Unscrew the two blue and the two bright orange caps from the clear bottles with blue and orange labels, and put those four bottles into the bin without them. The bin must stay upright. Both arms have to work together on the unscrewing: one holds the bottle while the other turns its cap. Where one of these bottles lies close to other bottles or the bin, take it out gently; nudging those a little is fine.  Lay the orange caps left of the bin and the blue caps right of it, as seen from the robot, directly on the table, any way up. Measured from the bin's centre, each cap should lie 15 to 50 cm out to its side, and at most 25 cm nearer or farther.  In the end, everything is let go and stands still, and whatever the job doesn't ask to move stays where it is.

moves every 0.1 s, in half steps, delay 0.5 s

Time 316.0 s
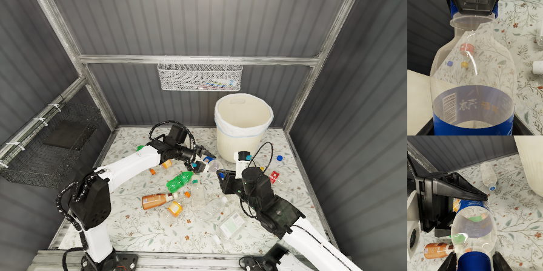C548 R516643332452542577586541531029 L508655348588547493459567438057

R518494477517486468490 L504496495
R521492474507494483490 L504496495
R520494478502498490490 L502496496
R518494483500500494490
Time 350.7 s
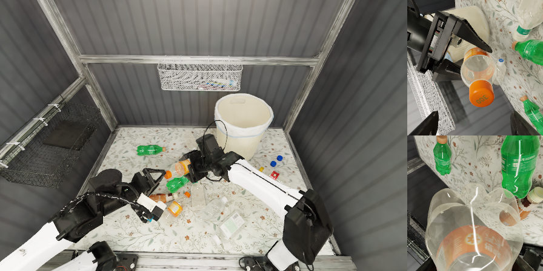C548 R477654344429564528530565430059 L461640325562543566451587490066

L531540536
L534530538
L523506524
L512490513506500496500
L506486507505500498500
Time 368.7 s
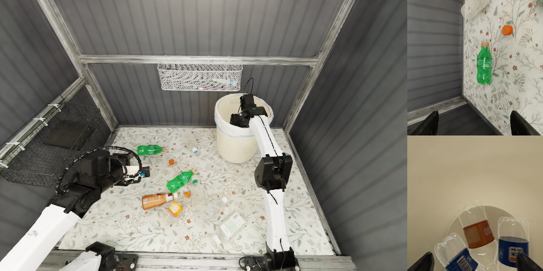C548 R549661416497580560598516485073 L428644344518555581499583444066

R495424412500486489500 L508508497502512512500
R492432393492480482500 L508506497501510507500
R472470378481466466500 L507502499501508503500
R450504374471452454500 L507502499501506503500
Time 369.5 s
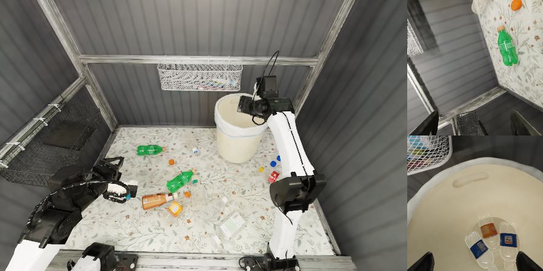C548 R549620398492562578597523491073 L422635335519542589465587466066

R439560395471418443500 L500496500
R438564397471416445500
R434572402472414447500
R433580406473412450500
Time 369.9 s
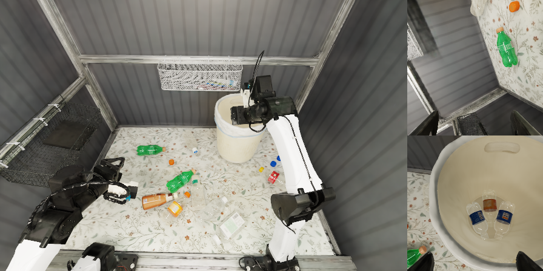C548 R538618379486573566598501520073 L423636335520542588463587466066

R431590409476410453500
R428592412478410459500
R421596418482408465500
R415600422482408469500
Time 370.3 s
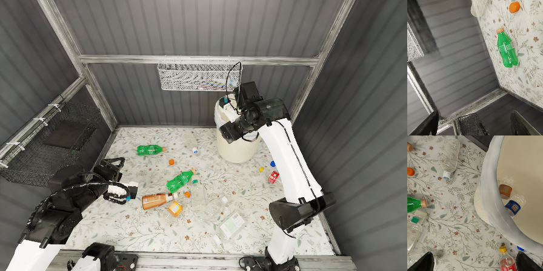C548 R526622363482583552580481557073 L423636335520542588463587467066

R408606428485408474500
R402608434485408479500
R398612437486410486500
R398616437484410487500
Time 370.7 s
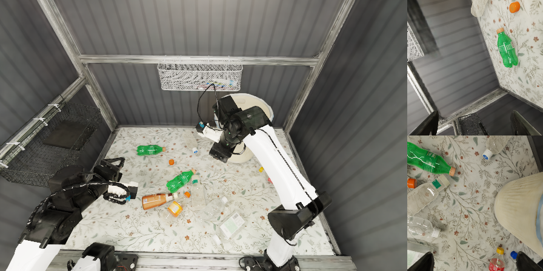C548 R514632348481592535542475587073 L423636335520542588463587467066

R396628436483410489500
R394636436480412490500
R396640432480412492500
R397636430481414494500
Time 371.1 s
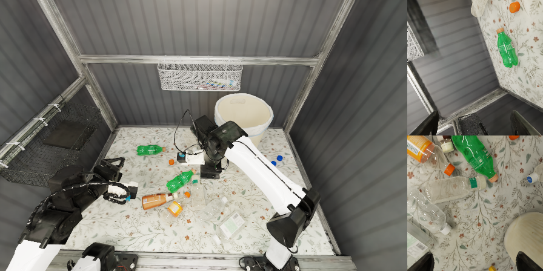C548 R500644336481596521495477597073 L423636335520542588463587467066

R412622436482424497500
R430610444482436497500
R462584461483458495500
R485564472485474494500
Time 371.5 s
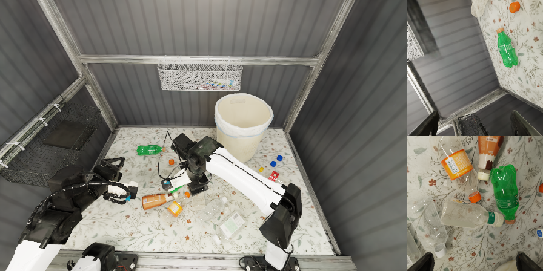C548 R484658326478597509454481587073 L423636334520542588463587467066

R499552480486486492500
R505548483486490492500
R508548481485494490500
R508548480483494489500
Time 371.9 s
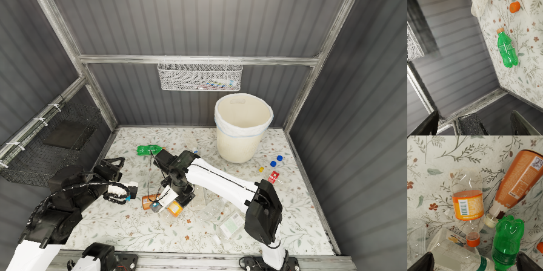C548 R470670318476597498427483566073 L423636335520542588463587467066

R509546482485496490500
R512536486489498491500
R511518489494498493500
R505502498
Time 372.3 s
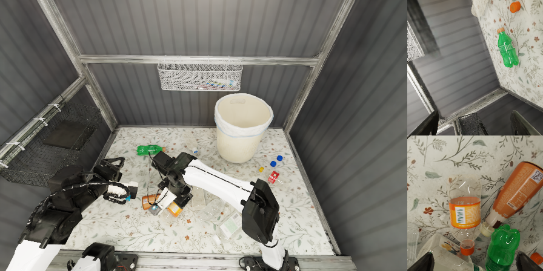C548 R468671318474597497423481561073 L423636335520542588463587467066

hold
hold
R499496502
R499496502
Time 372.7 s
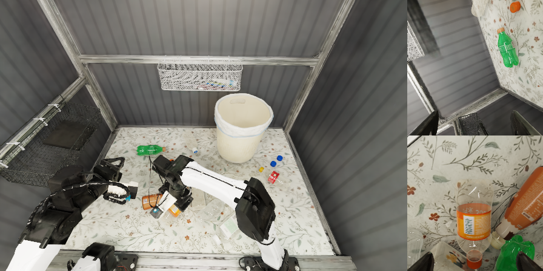C548 R469677315478597490421488560073 L423636335520542588463587467066

R497496503
R497496503
R497496503
R498496504
R498496504
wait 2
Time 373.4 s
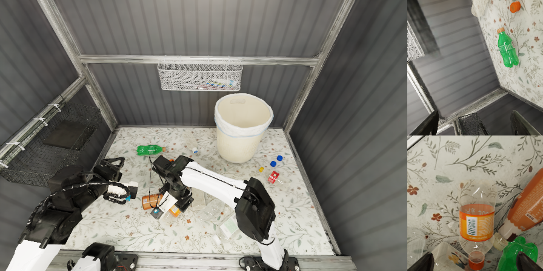C548 R469677315479597490421489560073 L423636335520542588463587467066

hold
hold
hold
R493522495
R487542490
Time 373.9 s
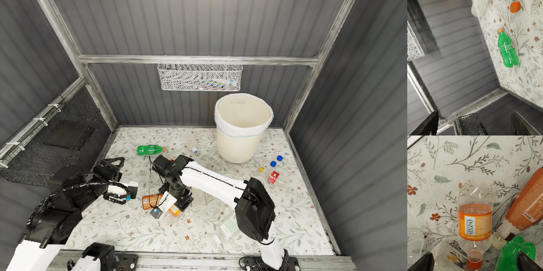C548 R469677315478597490421488560073 L423636335520542588463587467066

R484568487
R481588484
R479594487
R477590493
R477572497
R478560500503504503500
R485542500
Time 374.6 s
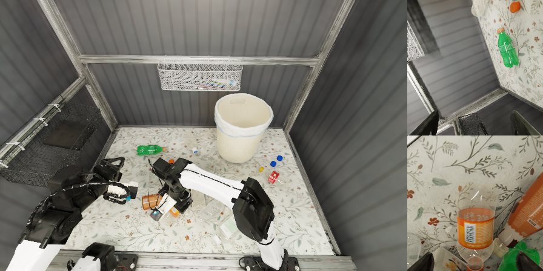C548 R468682314479597489420489559073 L423636335520542588463587467066

R492530499
R497522497
R500518496
R503516493
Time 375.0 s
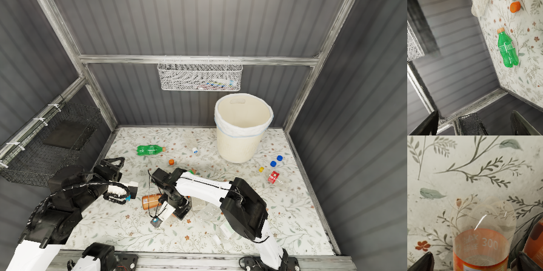C548 R465694312480597488420491559073 L423636335520542588463587467066

R505518493
R506518491
R505514493
R503508497
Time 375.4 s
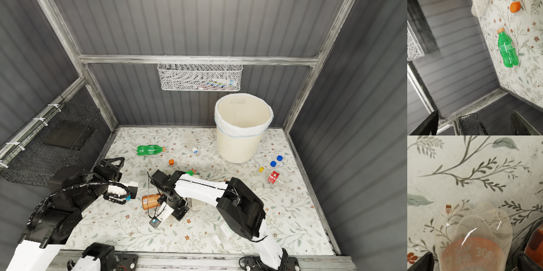C548 R463697313478597489421488560073 L423636335520542588463587467066

hold
hold
hold
hold
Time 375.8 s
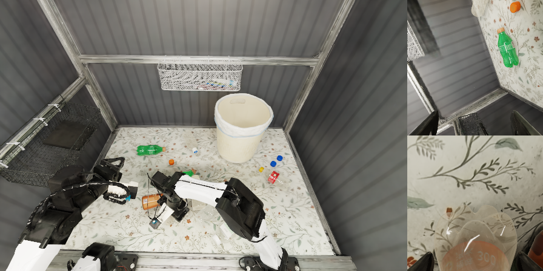C548 R464699312479597489421489560073 L423636335520542588463587467066

hold
R502500501500500500460
R502498501500500500460
R502498501500500500460
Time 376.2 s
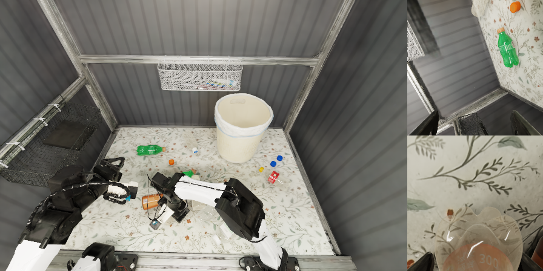C548 R464699312479597490421489560073 L423636335520542588463587467066

R500498500500500500460
R500498500500500500460
R500478500
R498458499
R497424497
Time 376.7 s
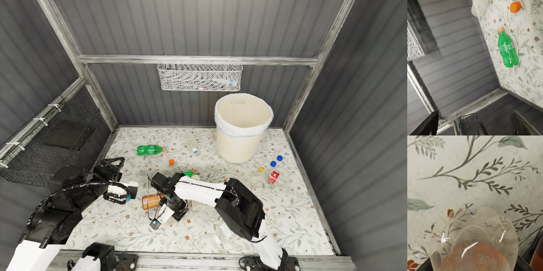C548 R464699312479597490421489560059 L423636335520542588463587467066

R492390499
R493370497
R496360494
R519360495498518504490
R538362498497534503490
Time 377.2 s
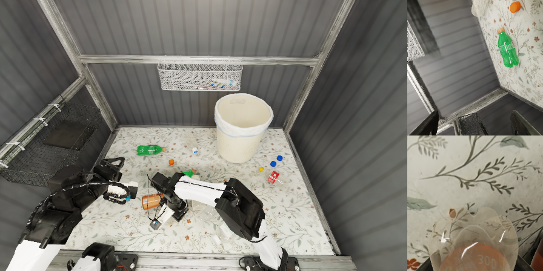C548 R464698312480597489421491560059 L423636335520542588463587467066

R564386507494558504490
R575406517491576505490
R578430532490590509490
R570450535487596510490
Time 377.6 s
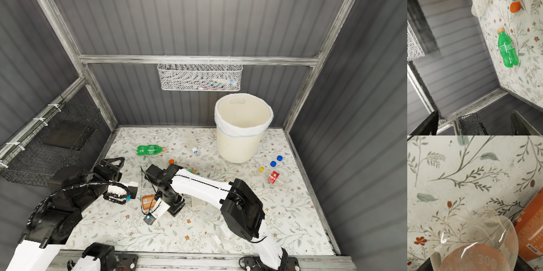C548 R461684313479597490421489561059 L423636335520542588463587467066

R548462535488598513490
R529464535489598517490
R515460538489598521490
R509458542490600524490
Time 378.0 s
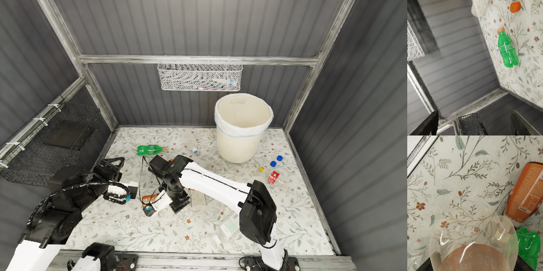C548 R470671313477597492439492579059 L423636335520542588463587467066

R503454545489600528490
R502454544488600530490
R497454544487598531490
R495454545488598534490
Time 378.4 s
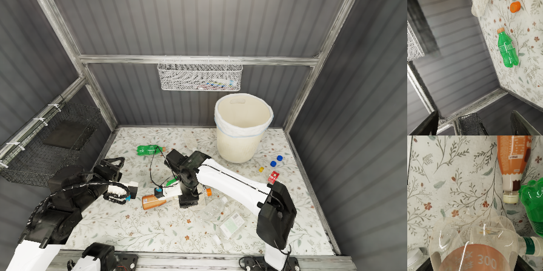C548 R480669317475597496483499598059 L423636335520542588463587467066

R489452547488598536490
R489450549487598538490
R486448550485596542490
R485448552485596543490
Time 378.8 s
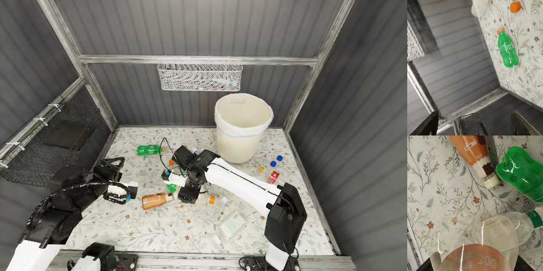C548 R482667321469595503531507595059 L423636335520542588463587467066

R485446552484594545490
R485444552485594548490
R484442554484594550490
R484440554483592552490
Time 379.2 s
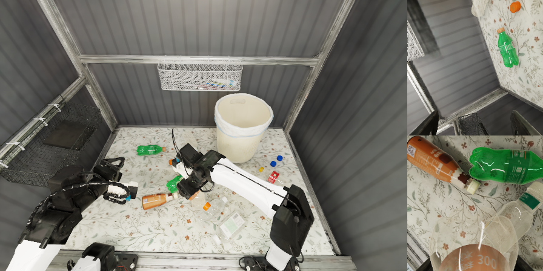C548 R483666326464593510569519569059 L423636335520542588463587467066

R484436556483590553490 L527500487500512500500
R486436557482590555490 L554500474498524499500
R486436555480588559490 L592502455497542501500
R486434555480586561490 L611506444496552500500
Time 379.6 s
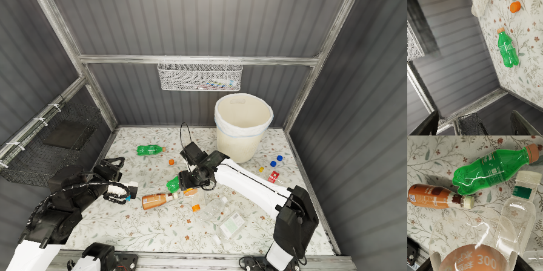C548 R483666331459589517589535529059 L423636335520542588463587467066

R486432557480586561490 L621512435495556502500
R483428558479584563490 L620514434495556502500
R485430552483572558490 L605522459497544503500
R487432547487562553490 L589530489497530503500
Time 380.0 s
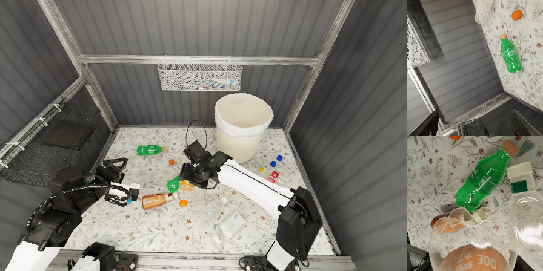C548 R482665335454585525584551482059 L428635333528541587461588472066

R491436537497542540490 L565534520498514504500
R491436529507526531490 L547538534
R492438525513514522490 L524530527
R494440521517508518490 L510520517
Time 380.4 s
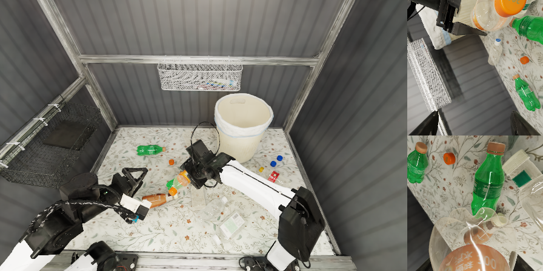C548 R481663340450581531557558443059 L449634322556540573454588487066

R494442521517504516490 L503516508
R494442521518504514490 L500518504
R495450517516502513490 L499522502
R497464514511502509490 L499524502
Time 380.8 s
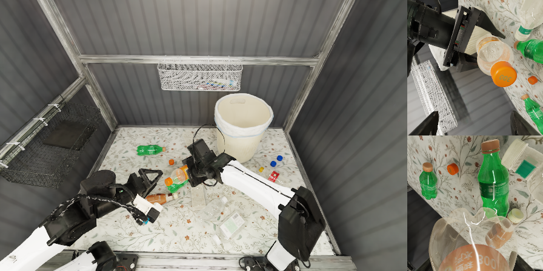C548 R480663343448578535537558427059 L460637323563542566452587490066

R498482510507500505490 L497522501
R498496506 L500514500
L500506500
hold
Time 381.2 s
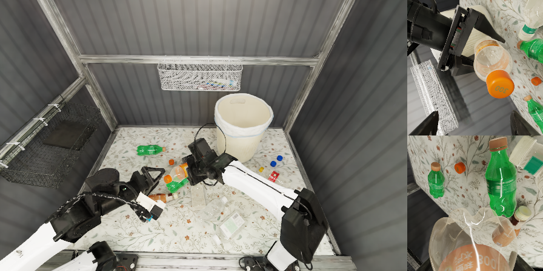C548 R480659344445574539533561428059 L461637325563541567453588491066

hold
hold
L513512510
L529524518501502503500
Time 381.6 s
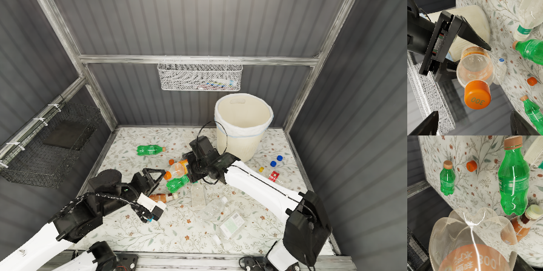C548 R480655346443571542530565430059 L461640325562542567452587490066

L533524524
L530522527
L516504519
L507488509506500496500
L505486504506502496500
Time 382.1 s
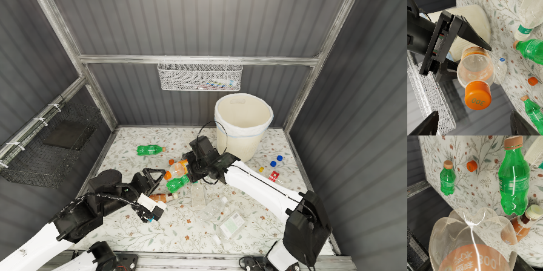C548 R480655346443571542530565430059 L462640325562542567452587490066

L502490501
L502494501503502499460
L500496500502502501460
L500498500500502500460
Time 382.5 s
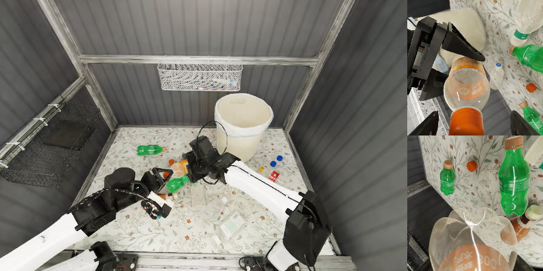C548 R480655346443571542530566431059 L466646329561545566449585489066

L501498498500502500471
L503498497500502500472
L503498497500502500472
L501498498500502500472
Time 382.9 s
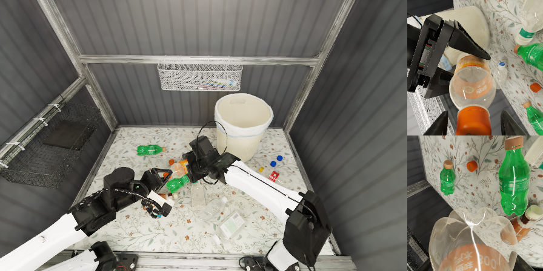C548 R480655346443571542530566431059 L466644329561543566450586490038

L501498498472482469490
L501498498441464437490
L502498496416446410490
L499496497402436395490
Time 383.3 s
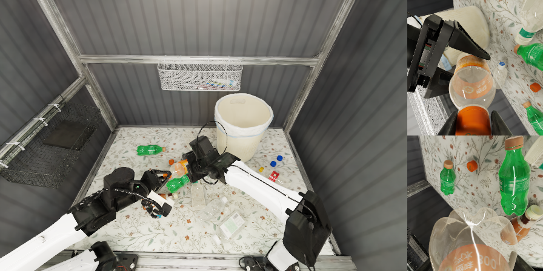C548 R480655346443571542530566431059 L466644329561543566450586490029

L499496497396432389490
L499496497393430387490
L497496497391430385490
L497496497390428384490
L497496497390428384490
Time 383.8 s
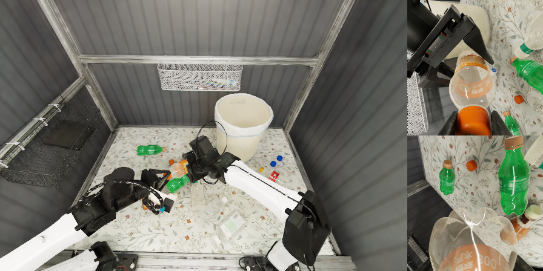C548 R480655346443571541531565431059 L466644329562543566477590463029

L498496495390428384490
L498496495390428384490
R497496501 L498498495390430384490
R498496499 L494494489420450416490
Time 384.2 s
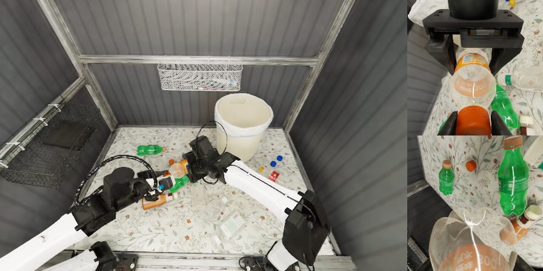C548 R480656346443571541531565431059 L466644329562543566537558427029

R497496501 L489492485450468447490
R497496501 L483488478472484473490
R499496502 L478486474486492488490
L482488475491496494490
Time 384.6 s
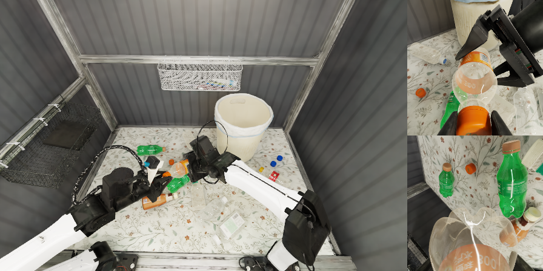C548 R480656346444572542531565430059 L466644329562542566576488436029

L482488480494498498490
R503502497 L483490482
R503504497 L484490485
R503504497 L483486484
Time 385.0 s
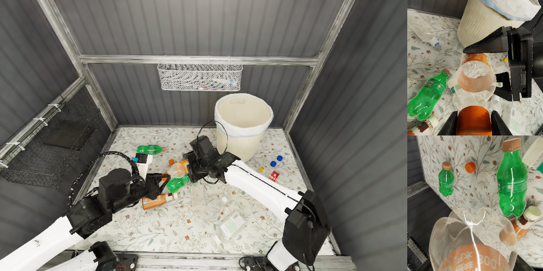C548 R480656346443571542530565430059 L464643328562541566577452457029

R503504497 L482484486
R503504497 L484482487
R503504497 L487484490
R503504497 L491488494
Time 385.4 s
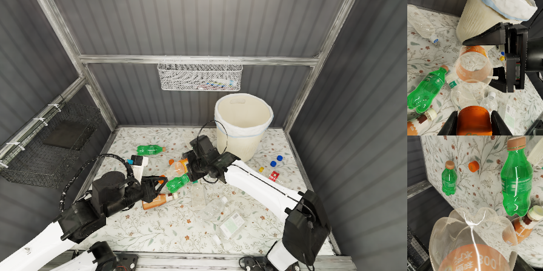C548 R480655347443570542529566431059 L462642324563541566576450458029

R503504497 L493492497
R503504497 L494490500
R503502497 L494490500
L494488500
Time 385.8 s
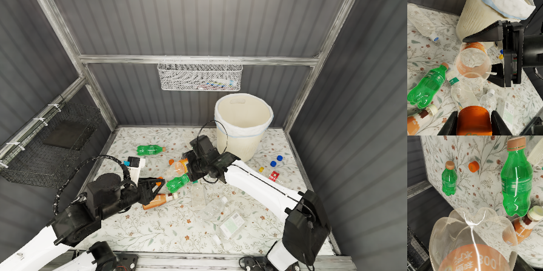C548 R480655347443570543529566431059 L461641322563542565576450458029

L494490500
L495494502
L497498501
hold
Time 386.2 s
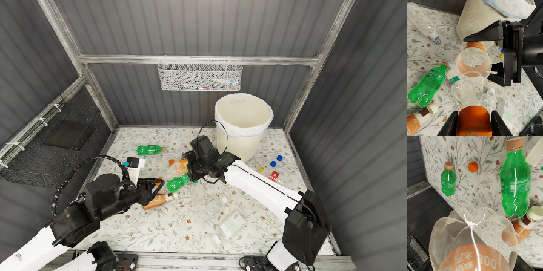C548 R480655347443570542530566430059 L460641322563542565576450459029

hold
hold
R515478510504502495490
R532456522510506491490
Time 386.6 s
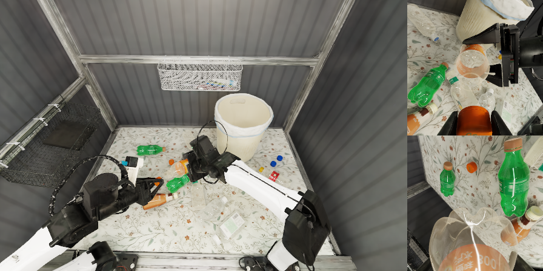C548 R480656347443571542530565430059 L460639322563542565576449459029

R553420541519508484490
R572392555525512480490
R587384561527514476490 L492518520493498506490
R594390560525516471490 L484534539488496513490
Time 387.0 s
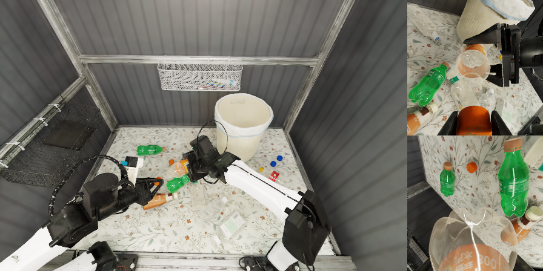C548 R480656346444571542530565430059 L460639322563542565576449459029

R601412558521516470490 L473560567478494523490
R606432564517518470490 L472584579469498533490
R611462573510518470490 L472594586465502540490
R610478579505518472490 L471594581465506540490
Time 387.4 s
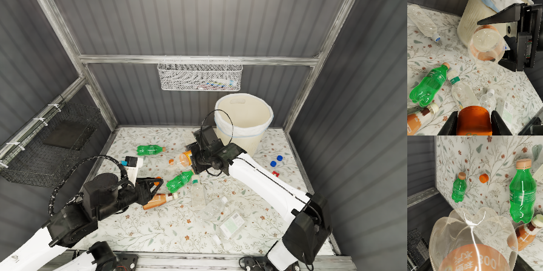C548 R487644353449570550531569435059 L460639322563542566576449460029

R611488582503518476490 L468592578466508542490
R612488585506518481490 L464588578467508543490
R612492585505516483490 L462592577467510545490
R611494588506516485490 L456596577465510548490
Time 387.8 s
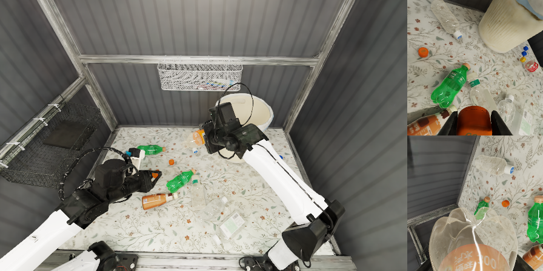C548 R502623363461565566531576444059 L454648335550557565585455474029

R608496589507514488490 L453604574465512548490
R604498590507512488490 L451608568468512547490
R585498578506508491490 L455624547472512538490
R568498566506504491490 L462634530476510531490
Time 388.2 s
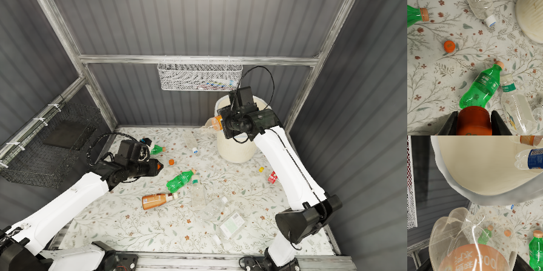C548 R522618377476564573532576443059 L450662351535577553594470482029

R533506541 L475622509483508521490
R508510523 L484602507491506511490
R493512512497494501490 L488578502498504506490
R494512510 L489572495
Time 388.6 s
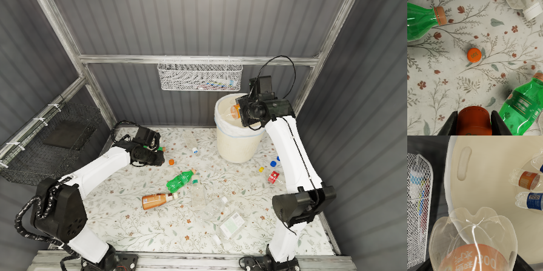C548 R542615391490561578530577444059 L445677368519590540598488482029

R493510512 L487564490494502504490
R490512513 L487556488492500503490
R493510512 L486544486492500503490
R496508509 L484538481491500505490
